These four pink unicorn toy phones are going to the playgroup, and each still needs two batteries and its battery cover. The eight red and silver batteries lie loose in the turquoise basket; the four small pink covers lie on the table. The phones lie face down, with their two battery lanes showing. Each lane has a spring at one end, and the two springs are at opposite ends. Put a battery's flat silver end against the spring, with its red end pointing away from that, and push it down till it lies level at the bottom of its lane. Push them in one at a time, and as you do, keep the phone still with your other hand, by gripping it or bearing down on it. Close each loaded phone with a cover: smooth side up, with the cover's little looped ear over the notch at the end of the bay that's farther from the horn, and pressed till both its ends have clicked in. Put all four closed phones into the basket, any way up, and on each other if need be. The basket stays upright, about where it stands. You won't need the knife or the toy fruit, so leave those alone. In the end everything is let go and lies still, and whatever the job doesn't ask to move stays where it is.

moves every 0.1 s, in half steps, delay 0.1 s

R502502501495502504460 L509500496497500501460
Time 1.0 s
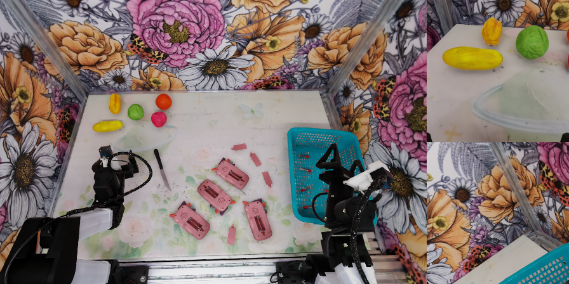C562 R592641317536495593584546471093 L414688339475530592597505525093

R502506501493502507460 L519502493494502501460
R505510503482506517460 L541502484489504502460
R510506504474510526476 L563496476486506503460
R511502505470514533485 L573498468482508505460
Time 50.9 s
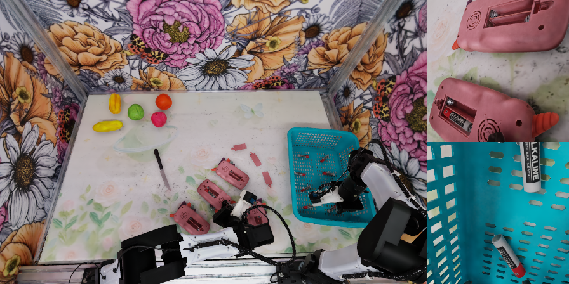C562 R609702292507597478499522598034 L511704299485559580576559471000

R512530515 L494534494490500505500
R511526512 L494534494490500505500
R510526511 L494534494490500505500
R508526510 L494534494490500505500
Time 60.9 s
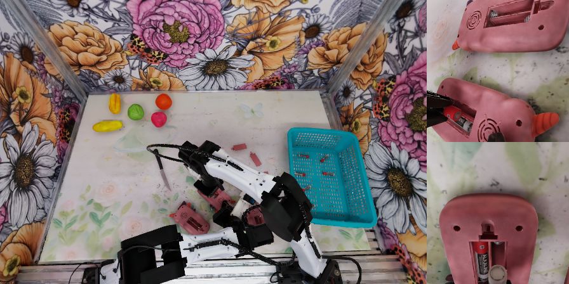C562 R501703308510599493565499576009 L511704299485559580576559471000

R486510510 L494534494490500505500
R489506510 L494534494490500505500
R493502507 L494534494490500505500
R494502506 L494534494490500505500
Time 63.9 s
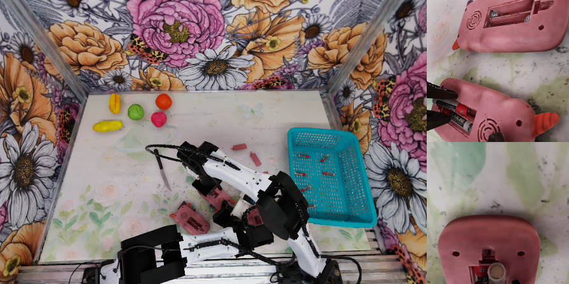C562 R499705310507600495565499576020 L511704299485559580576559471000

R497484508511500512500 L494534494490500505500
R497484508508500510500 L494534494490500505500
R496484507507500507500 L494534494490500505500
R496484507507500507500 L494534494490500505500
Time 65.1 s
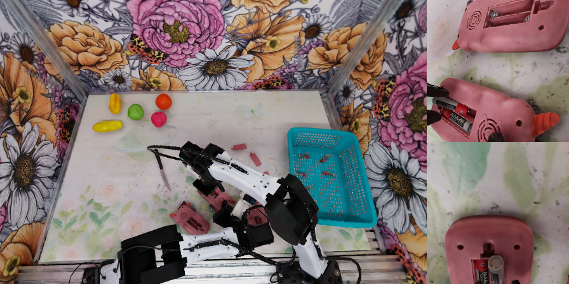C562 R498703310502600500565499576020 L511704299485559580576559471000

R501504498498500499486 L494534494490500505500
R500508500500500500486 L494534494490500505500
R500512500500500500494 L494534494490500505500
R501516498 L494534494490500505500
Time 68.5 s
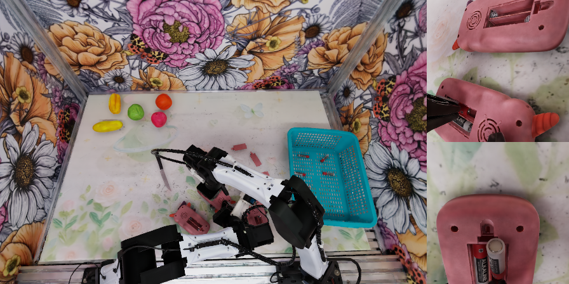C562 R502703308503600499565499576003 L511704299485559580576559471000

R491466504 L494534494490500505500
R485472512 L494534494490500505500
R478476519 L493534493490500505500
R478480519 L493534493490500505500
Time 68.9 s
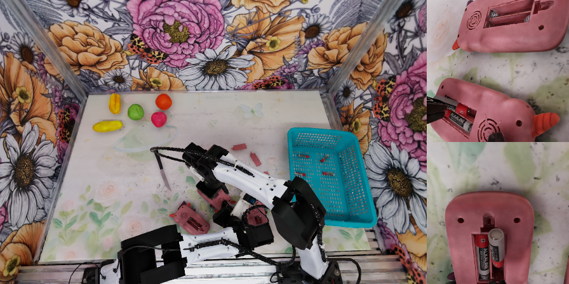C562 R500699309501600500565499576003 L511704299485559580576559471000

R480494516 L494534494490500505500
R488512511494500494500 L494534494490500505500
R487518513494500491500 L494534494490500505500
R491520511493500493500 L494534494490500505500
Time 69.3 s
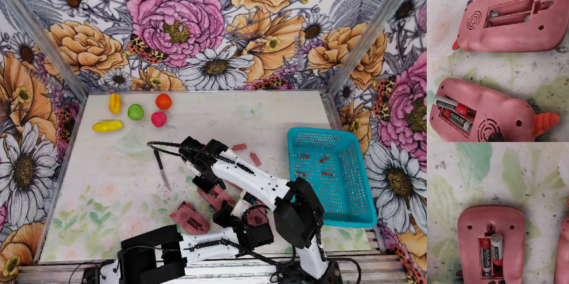C562 R497695312499600502565499576003 L511704299485559580576559471000

R497526505494500494500 L494534494490500505500
R500532500494498494500 L494534494490500505500
R499536502496498495500 L494534494490500505500
R497540501496498495500 L493534493490500505500
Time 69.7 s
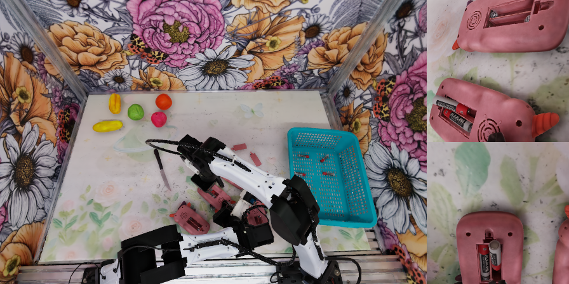C562 R497695312499600501565499576002 L511704299485559580576559471000

R498540499496500495500 L494534494490500505500
R500538500494500494500 L493534493490500505500
R498536499494500494500 L493534493490500505500
R498534499494500494500 L494534494490500505500
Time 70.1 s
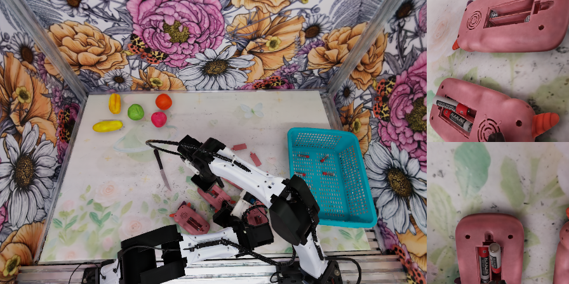C562 R497696312499600502565499576002 L511704299485559580576559471000

R500532500494500494500 L494534494490500505500
R500530500496500495500 L494534494490500505500
R497526501 L493534493490500505500
R496512502 L493534493490500505500
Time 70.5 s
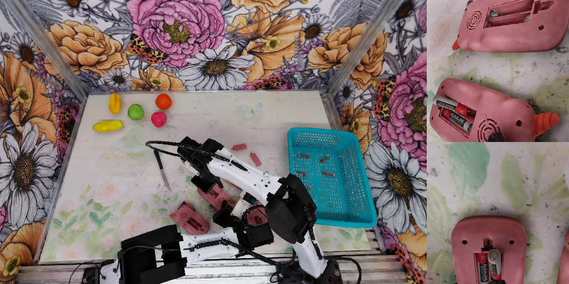C562 R497700312502600499565499576002 L511704299485559580576559471000

R497504501 L494534494490500505500
L494534494490500505500
L494534494490500505500
L494534494490500505500
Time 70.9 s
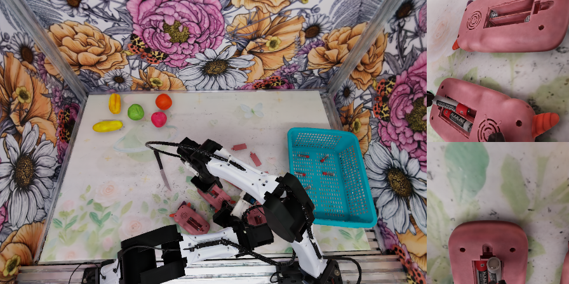C562 R497701312502600500565499576002 L511704299485559580576559471000

L494534494490500505500
R500498500500500500518 L494534494490500505500
R500498500500500500518 L493534493490500505500
R500498500500500500510 L494534494490500505500
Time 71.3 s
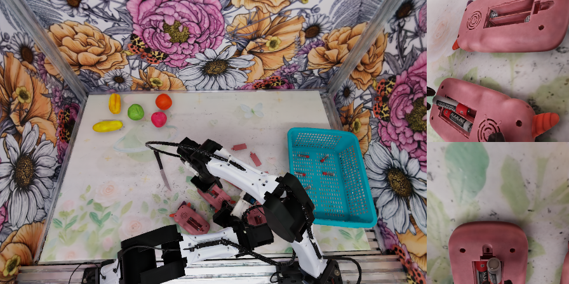C562 R497701312502600500565499576020 L511704299485559580576559471000

L494534494490500505500
L494534494490500505500
L494534494490500505500
R500500500 L494534494490500505500
R500504500 L494534494490500505500
R498510499 L494534494490500505500
R496514495 L494534494490500505500
R496520495 L494534494490500505500
R499522494 L494534494490500505500
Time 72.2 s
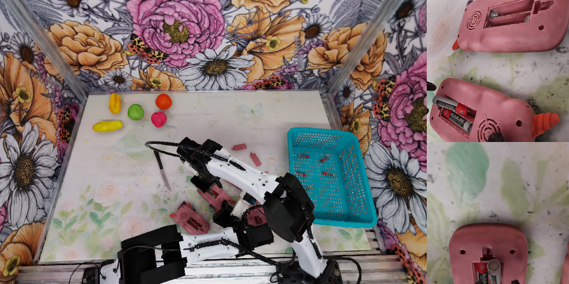C562 R496701313501600500565499576020 L511704299485559580576559471000

R500524493 L493534493490500505500
R500524493 L493534493490500505500
R500520493 L494534494490500505500
R501518491 L494534494490500505500
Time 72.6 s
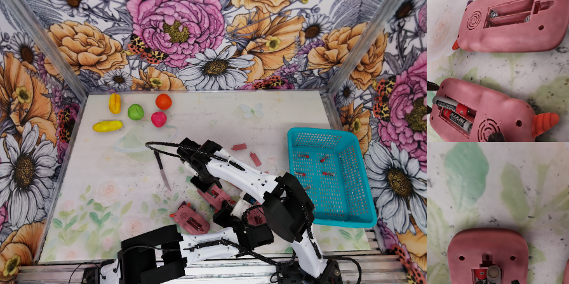C562 R496702313500600501565499576020 L511704299485559580576559471000

R501516491 L493534493490500505500
R502516489 L494534494490500505500
R504516490 L494534494490500505500
R503514492 L493534493490500505500
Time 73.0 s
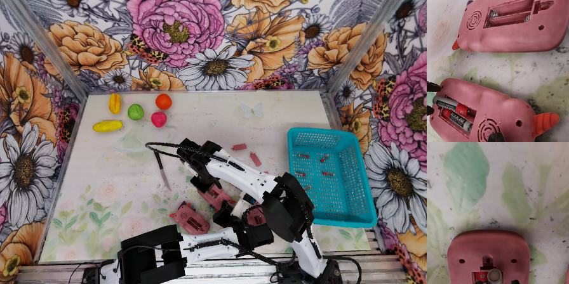C562 R496703312501600500565499576020 L511704299485559580576559471000

R502508497 L493534493490500505500
L494534494490500505500
L494534494490500505500
R500500500500498500480 L494534494490500505500
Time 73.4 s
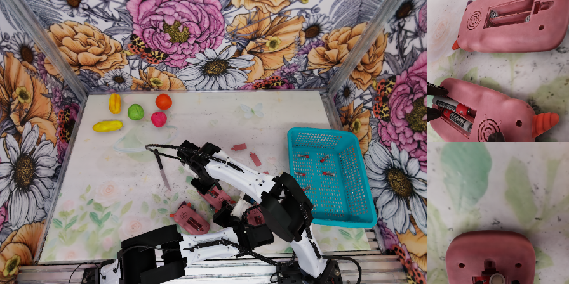C562 R496704312502600500565499576020 L511704299485559580576559471000

R500498500500498500480 L494534494490500505500
R500498500500498500491 L493534493490500505500
R500498500500498500491 L494534494490500505500
R500498500500498500491 L494534494490500505500
L493534493490500505500
L494534494490500505500
L494534494490500505500
L494534494490500505500
L494534494490500505500
L494534494490500505500
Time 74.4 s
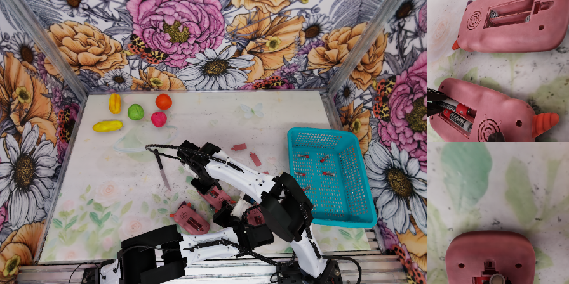C562 R496704312502600500564499577009 L511704299485559580576559471000

L494534494490500505500
L493534493490500505500
R506498499 L493534493490500505500
R512498496 L494534494490500505500
R516498494 L494534494490500505500
R518498495500502500491 L494534494490500505500
R521498490 L494534494490500505500
R525498487 L493534493490500505500
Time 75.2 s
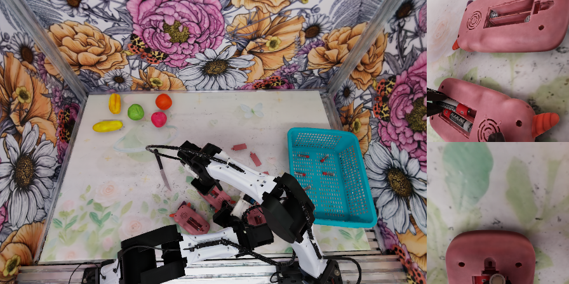C562 R496704312500600501564499577009 L511704299485559580576559471000

R523498486 L493534493490500505500
R521498490 L494534494490500505500
R517496492 L493534493490500505500
R517496492 L494534494490500505500
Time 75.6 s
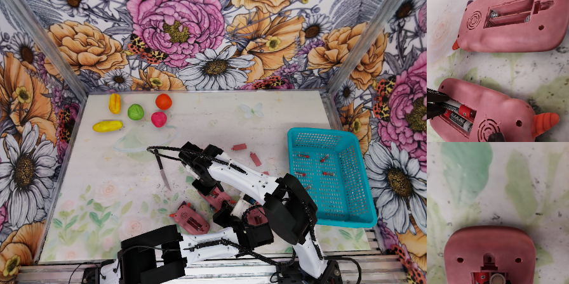C562 R497704311500600501564499577009 L511704299485559580576559471000

R517496492 L493534493490500505500
R514496493 L494534494490500505500
R508496495 L493534493490500505500
R507496497 L494534494490500505500
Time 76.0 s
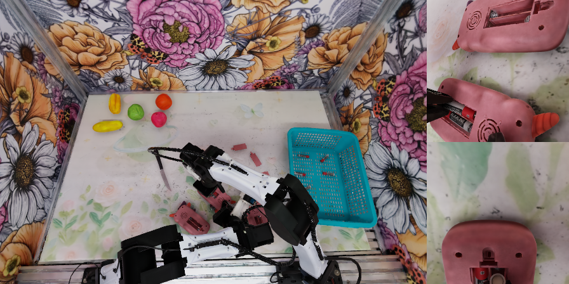C562 R499705310501600500564499577009 L511704299485559580576559471000

R503494499 L494534494490500505500
R501494503 L493534493490500505500
R498494503 L494534494490500505500
R498494503 L494534494490500505500
R498494503 L493534493490500505500
R498494503 L494534494490500505500
R499494502 L493534493490500505500
R498494503 L494534494490500505500
R499496502 L494534494490500505500
R499496502 L494534494490500505500
R499494502 L493534493490500505500
R499496502 L493534493490500505500
R499496502 L493534493490500505500
R499496502 L494534494490500505500
L494534494490500505500
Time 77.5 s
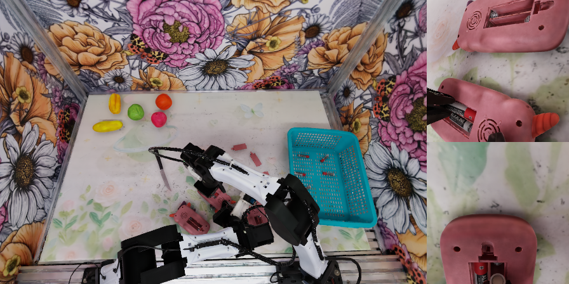C562 R499704310501600500564499577009 L511704299485559580576559471000

L493534493490500505500
L494534494490500505500
L493534493490500505500
R497500501500500500514 L493534493490500505500
R497500501500500500511 L494534494490500505500
R497500501500500500509 L493534493490500505500
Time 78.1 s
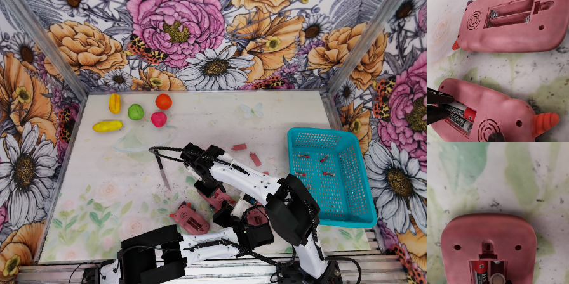C562 R500704309502600499564499577015 L511704299485559580576559471000

R494500506 L493534493490500505500
R491500506 L493534493490500505500
R491500506 L493534493490500505500
R488494507 L493534493490500505500
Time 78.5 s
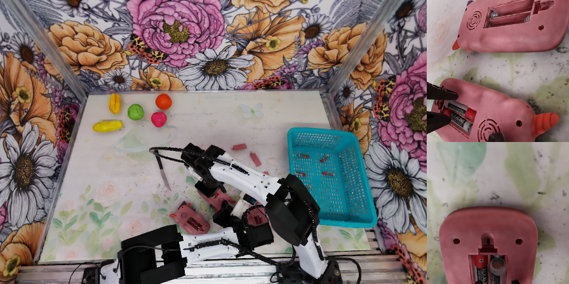C562 R500704309503600498564499577020 L511704299485559580576559471000

R487488509 L494534494490500505500
R488492507 L493534493490500505500
R497500501 L493534493490500505500
R503512495 L494534494490500505500
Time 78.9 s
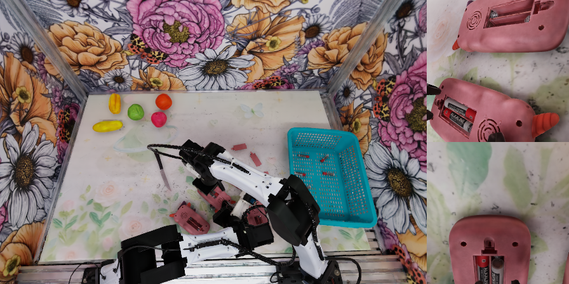C562 R498701311500600501564499577020 L511704299485559580576559471000

R504514493496502495500 L493534493490500505500
R504514493 L493534493490500505500
R503514495 L493534493490500505500
R503514495 L494534494490500505500
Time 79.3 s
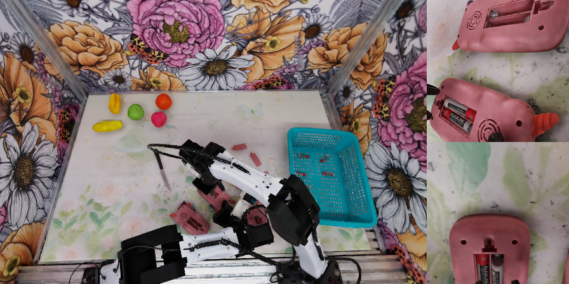C562 R498701311500600501565499576020 L511704299485559580576559471000

R502514497 L493534493490500505500
R502514497 L493534493490500505500
R502514497 L494534494490500505500
R503510499 L493534493490500505500
